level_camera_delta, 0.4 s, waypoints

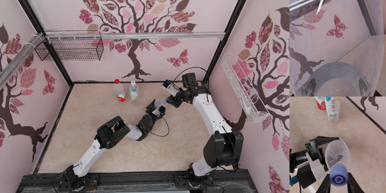R 141 651 518, -46 77 44, 63 -6 77, 30. L 87 764 569, 41 -12 90, 81 50 -30, 67. Camera 881, 0 77 64, 100 1 0

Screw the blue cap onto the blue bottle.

R495509503479539519489 L503495496502501498492
